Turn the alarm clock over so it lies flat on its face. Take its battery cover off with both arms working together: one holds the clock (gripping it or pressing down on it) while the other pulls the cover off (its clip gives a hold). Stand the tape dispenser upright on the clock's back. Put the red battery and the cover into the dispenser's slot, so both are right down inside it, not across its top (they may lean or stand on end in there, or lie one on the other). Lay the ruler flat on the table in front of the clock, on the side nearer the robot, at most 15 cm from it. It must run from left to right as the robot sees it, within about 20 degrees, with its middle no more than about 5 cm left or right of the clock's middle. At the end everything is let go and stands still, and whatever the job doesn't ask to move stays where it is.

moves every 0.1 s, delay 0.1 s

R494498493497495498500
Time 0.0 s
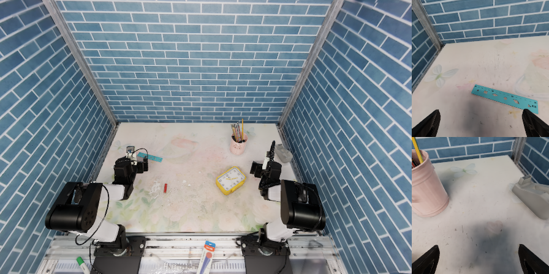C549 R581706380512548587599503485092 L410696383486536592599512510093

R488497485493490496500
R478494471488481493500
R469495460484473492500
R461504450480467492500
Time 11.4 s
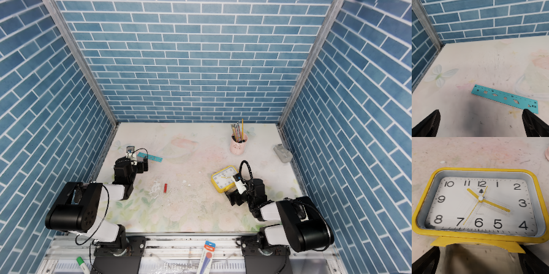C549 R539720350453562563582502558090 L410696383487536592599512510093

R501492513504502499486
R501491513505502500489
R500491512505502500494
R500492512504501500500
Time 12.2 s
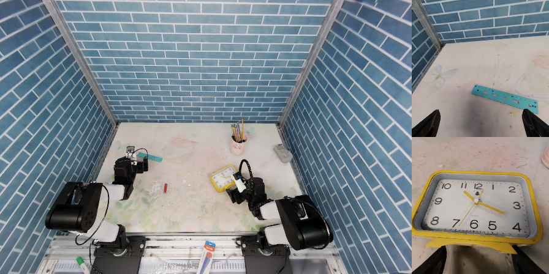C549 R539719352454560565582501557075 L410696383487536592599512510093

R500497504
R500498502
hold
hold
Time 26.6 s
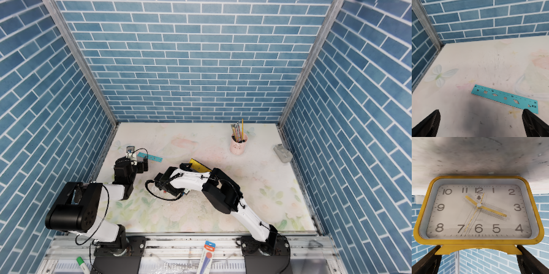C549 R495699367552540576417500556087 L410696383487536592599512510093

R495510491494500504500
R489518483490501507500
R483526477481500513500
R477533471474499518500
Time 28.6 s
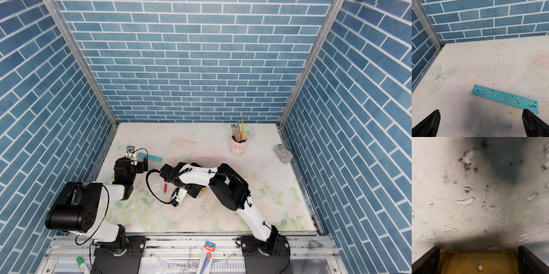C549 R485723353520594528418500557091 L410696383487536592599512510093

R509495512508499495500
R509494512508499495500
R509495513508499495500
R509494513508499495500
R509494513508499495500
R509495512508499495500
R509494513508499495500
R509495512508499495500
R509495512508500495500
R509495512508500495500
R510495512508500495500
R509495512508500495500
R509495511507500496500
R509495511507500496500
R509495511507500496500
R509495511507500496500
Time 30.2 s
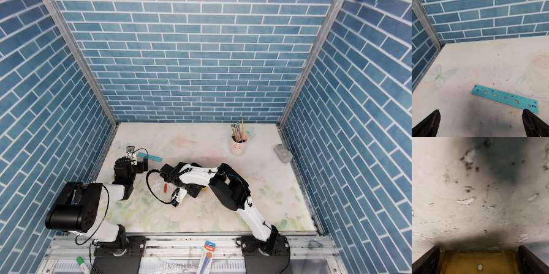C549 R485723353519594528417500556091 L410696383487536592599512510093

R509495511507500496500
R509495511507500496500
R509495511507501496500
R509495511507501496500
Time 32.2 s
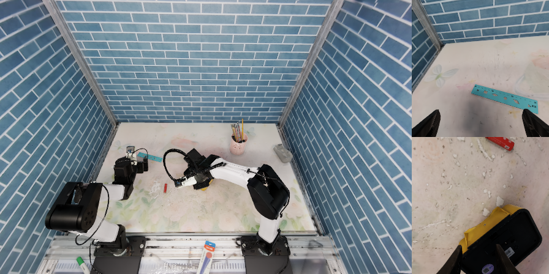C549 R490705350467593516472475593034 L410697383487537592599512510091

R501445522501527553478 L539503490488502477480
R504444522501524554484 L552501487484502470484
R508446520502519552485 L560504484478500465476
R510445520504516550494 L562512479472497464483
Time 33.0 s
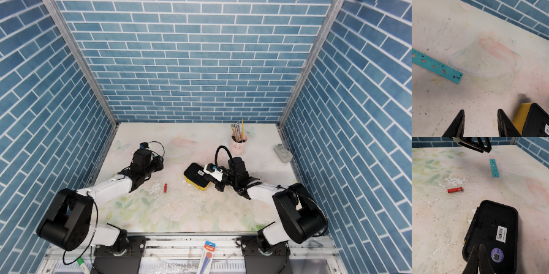C549 R503697353416545531531492595000 L445695377518564574591461512032

R508483516510504523500 L560524466456482478482
R509487516510504519500 L559522465455479482490
R506492517509505514500 L557520465455476487495
R503498518508506509500 L555518465455475491500
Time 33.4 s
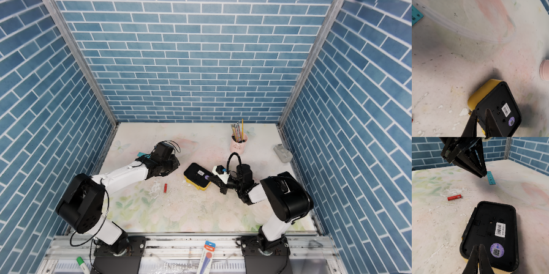C549 R507702354410529532534501594000 L468698371528582549577450539010

R499501516506506505500 L550520464457474497500
R498503515504506502500 L545521464459474501500
R499495514505506501500 L527530468467478504500
R499490515506506501500 L511537472475483506500
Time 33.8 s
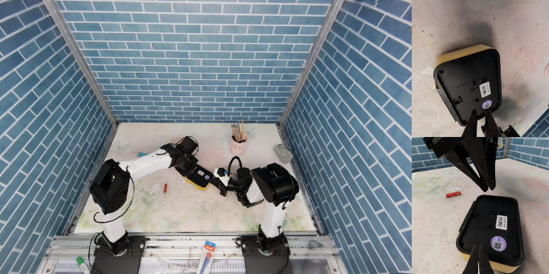C549 R507709354409527532534505594000 L489701367529593524563463569009

R500487515506506501500 L495531477483489506500
R500487515506506501500 L491519485489493505500
R500488515505506500500 L493509490493496504500
R500488515505506500500 L493507491494498504500
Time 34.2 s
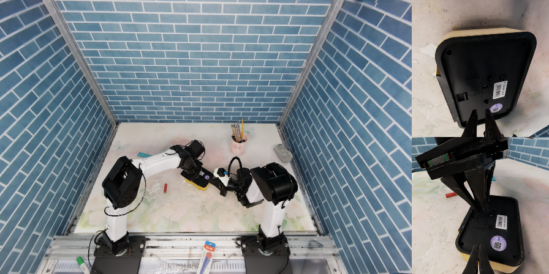C549 R507708354409526532534505594000 L492708362525596513556474579009

R500489514505506500500 L493507491495498504500
R500489512505504501500 L493507492495499504500
R499490509504503501500 L494506494496499503500
R499493505503501500500 L496505496497500502500
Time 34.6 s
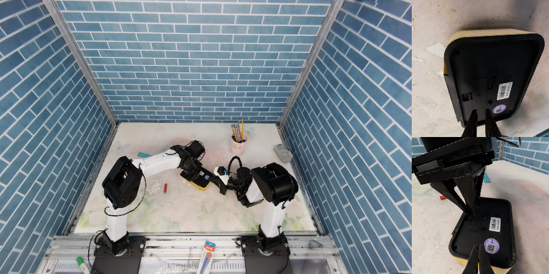C549 R508707357410526536538502592000 L491709361523597511555477580009

R499496502 L498502498
hold
R500504499
R500504498
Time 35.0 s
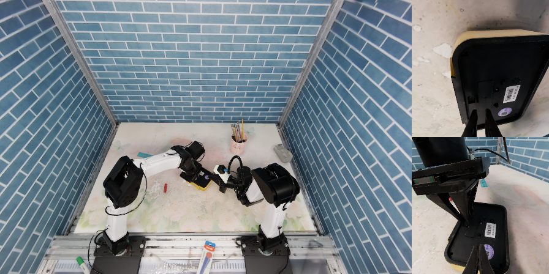C549 R507705359411524538539500592000 L490710360522597509555480581009

R500504498
R500504498
R500503499
R500502499
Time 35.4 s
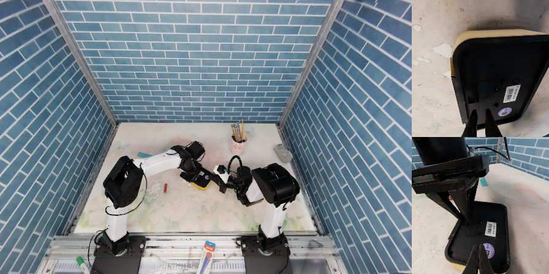C549 R507705358411525538539500592000 L490710360522597509555480581009

R500502499
hold
hold
R499507499 L499501500
R497514498 L497502500500501500500
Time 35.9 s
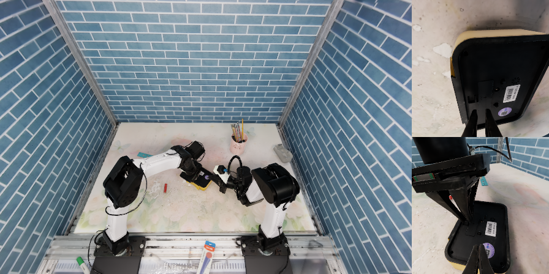C549 R507706358411525538539500592000 L490710360522597509555480581009

R497516499 L497504500
R498513500 L497507500
R499506503504501502500 L496509500
R500507503503501502500 L496511499
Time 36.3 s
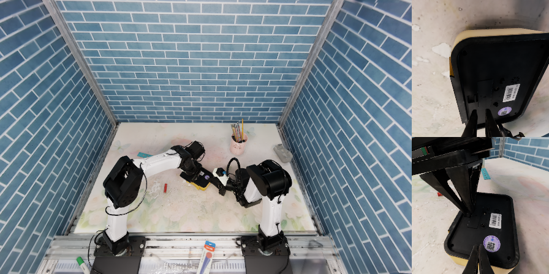C549 R507711358410526536538502593000 L491710360523597509556479580009

R501508501 L495513498
R501508500 L494514497
R502508499497502499500 L494514497
R502508499496502498500 L495514498
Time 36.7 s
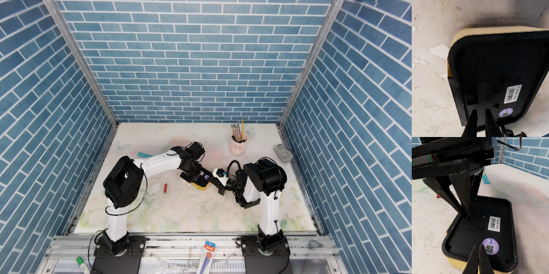C549 R506711358410522537537498593000 L491711360523597510556479580009

R502508499496502498500 L495513498
R503508499496502498500 L495513498
R502508499496502499500 L495512498
R502508498496502499500 L495510498
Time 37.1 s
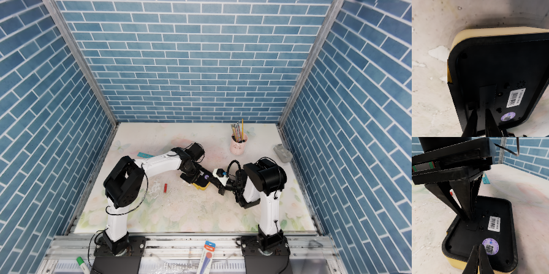C549 R506711358410522537537498593000 L491713360523597510556478580009

R502508498496501499500 L495509498
R502508498496501499500 L495508498
R502507498496501499500 L495508498
R502507498496501499500 L495507498
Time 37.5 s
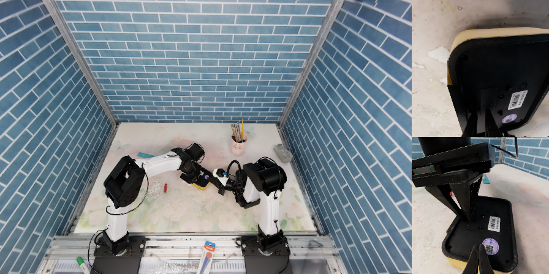C549 R506711358410522537537498593000 L490713360523597510556479580009

R502506498497501499500 L497505499
R502506498497501499500 L497505499
R502506498497501498500 L497505498
R502506498497501498500 L497505499
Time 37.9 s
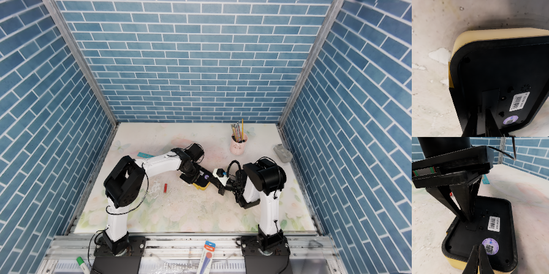C549 R506711358410522537538498593000 L490714360524597509556479580009

R502506498497501498500 L497505499
R502506498497501498500 L497505498
R502506498497501498500 L497505498
R502506498497500499500 L497505498
R502506498497500499500 L497505498
R502506498497500499500 L497505499
R501506498497500499500 L497505498500500502491
R501506498497500499500 L497505498500500502491
R502506498497500499500 L498504500
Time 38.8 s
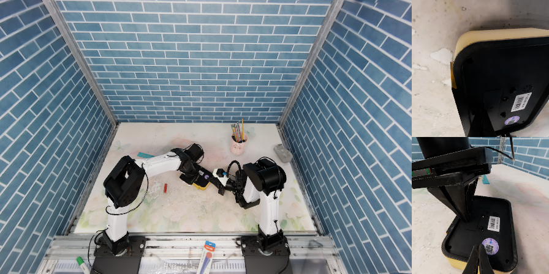C549 R506711358410522537538498593000 L490714360524597509556479580001

R501506498497500499500 L498504500
R501506498497500499500 L498504500
R501506498497500499500 L498502500
R502506498497500499500 L498500500
R501506498497500499500 L498498500
R501506498497500499500 L498495500
R501506498497500499500 L498492500
R501506498497500499500 L498489500
R501506498497500499500 L499489501
R502506498497500499500 L499489501
R501506498497500499500 L499489501
R501506498497500499500 L499489501
R501506498497500499500 L499490501
R501506498497500499500 L499492501
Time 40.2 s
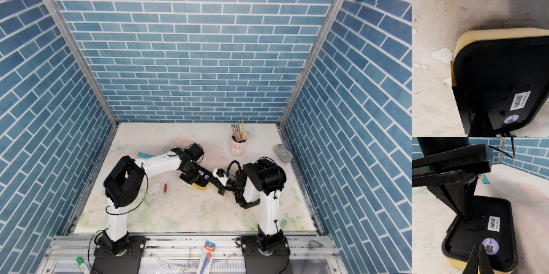C549 R506711358410522537538498592000 L490713360523597509556480580001

R501506498497500498500 L499494501
R501506498497500499500 L500495501
R501506498497500499500 L500495501
R501506498497500499500 L500495501
R501506498497500499500 L500495501
R501506498497500499500 L500495501
R501505498497500499500 L500496501
R501506498497500499500 L500496501
R501506498497500499500 L500496501
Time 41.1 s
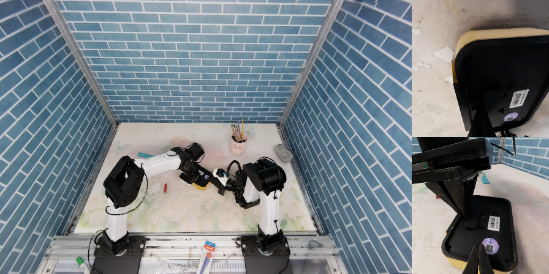C549 R506711358410522537538498592000 L490712359522597509556480580001

R501506498497500498500 L499498501
R501506498497500499500 L503501501
R501506498 L505504501
R501505498 L505503501
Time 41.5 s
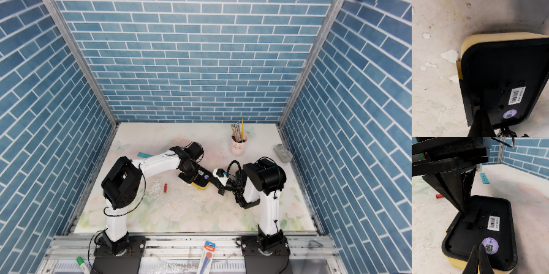C549 R506711358410522537538498592000 L488710359520597510556480580001

R501505498 L505504501499500498514
R501506498497500499500 L504505500499500498509
R501506498497500499500 L504501500499503499518
R501505498 L503498500499506500511
R501505498 L502498500500519503517
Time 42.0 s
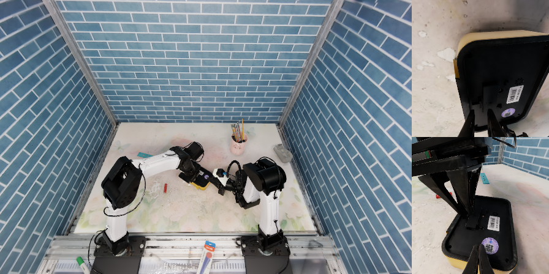C549 R506711358410522537538498592000 L489710360522597511557479580018

R501506498497500499500 L500500500500530506511
R501506498497500499500 L498505499500547510519
R501505498 L495511498500558513514
R501506498497500499500 L493514496501567516520
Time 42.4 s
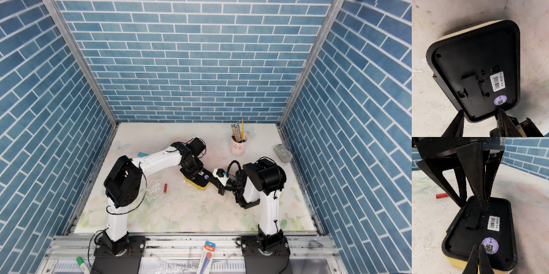C549 R506711358410522537538498592000 L492706363522597509578477558041

R501506498 L492513495501572517514
R501506498497500499500 L491512495501573517519
R501505498 L491511496502573517513
R502505498 L490512494501564516514
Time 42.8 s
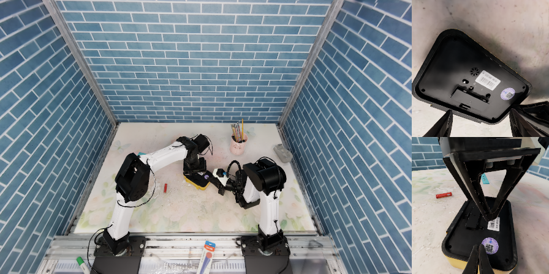C549 R506711358410522537538498592000 L492706365514599503599486497067

R501506498 L490512494501556515508
R501506498 L492513492500538512500
R501505498 L494513493499523509500
R501505498497500499500 L496515494498512506500
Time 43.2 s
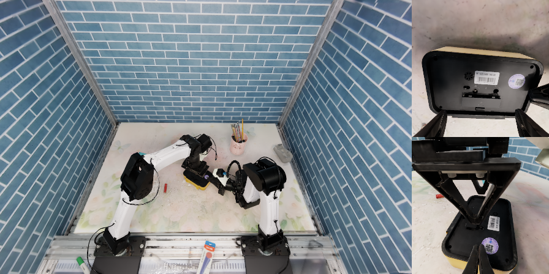C549 R506711358410522537538498592000 L491706365505600503587497451077

R501506498497500499500 L497517495498507505500
R501506498 L498520496498504504500
R501505498497500499500 L498523496497503504500
R501506498497500499500 L498526495497502504500
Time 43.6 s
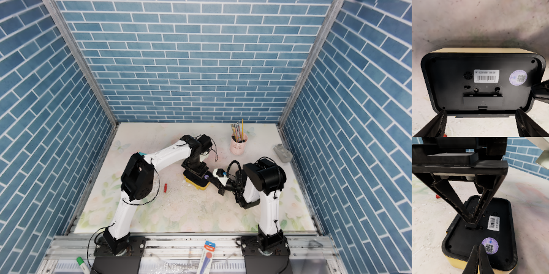C549 R506711358410522537538498592000 L490707365503600503584499445077

R501506498 L497528494497502504500
R501506498497500498500 L497526494497502504500
R501505498 L498523495498502504500
R501506498 L499520496498502503500
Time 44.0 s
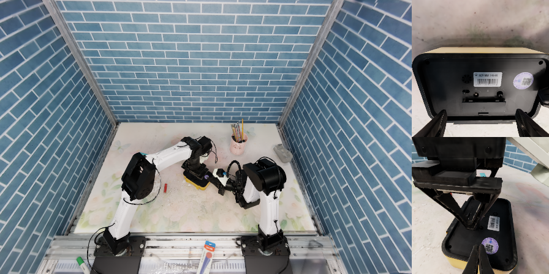C549 R506711358410522537538498592000 L490710364503600502583499445077

R501506498497500499500 L498519495498502504500
R501506498497500499500 L498518494497501504495
R501506498497500499500 L497518494497501504495
R501506498 L497518494497501504492
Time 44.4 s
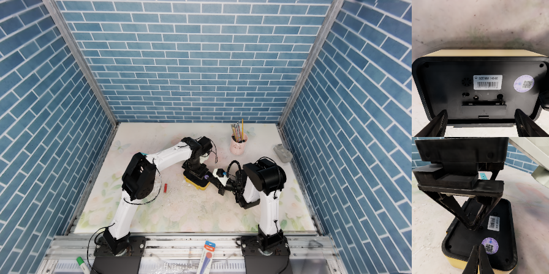C549 R506711358410522537538498592000 L490710365503600503583499445075

R501505498 L498517494497501504492
R501505498 L498515494498501503492
R501506498497500499500 L499510495498501502492
R502506498497500498500 L499503498500501501492
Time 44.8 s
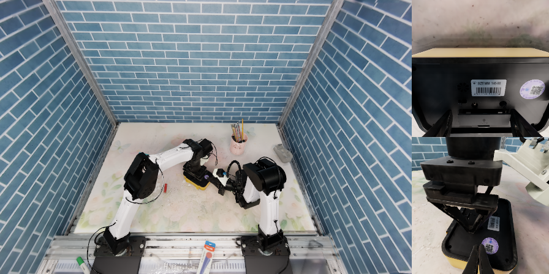C549 R506711358410522537538498592000 L490714364500600501583500444063

R501506498 L499502498499500500492
R501505498 L499502499499500500492
R501505498497500499500 L499502499499500500492
R501506498497500499500 L498502499499500500492
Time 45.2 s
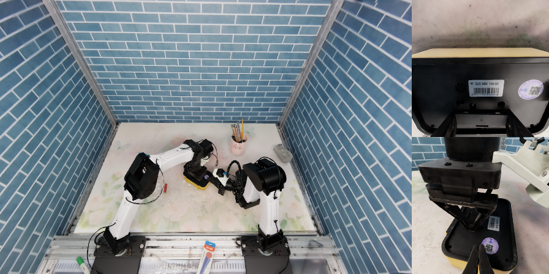C549 R506711358410522537538498592000 L490714363500600501582501443052

R501505498 L498502499499500500492
R501506498 L498502499499500500495
R501505498 L499502498499500500495
R501505498 L499499498499500500506
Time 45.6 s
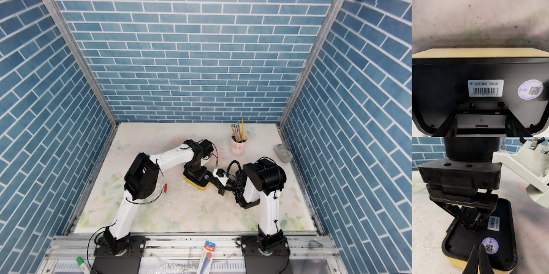C549 R506711358410522537538498592000 L490714363500600501582501443052

R501505498 L499496498
R501505498 L499492498
R501506498 L500487498
R501505498 L500483498
R501505498 L499478498
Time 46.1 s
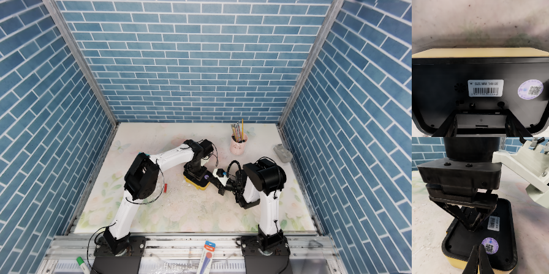C549 R506711358410522537538498592000 L490714363500600501582501443052

R501505498 L499475499
R501505498 L499475499
R501506498 L501477501
R501505498 L503480503
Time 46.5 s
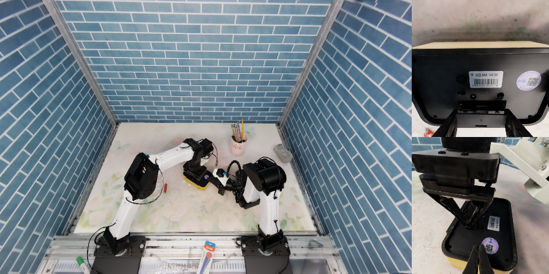C549 R506711358410522537538498592000 L489712362498600499582501443052

R501505498 L504481503
R501505498 L504483504502500498500
R501506498 L504483504502500497500
R501506498 L504483505503500497500
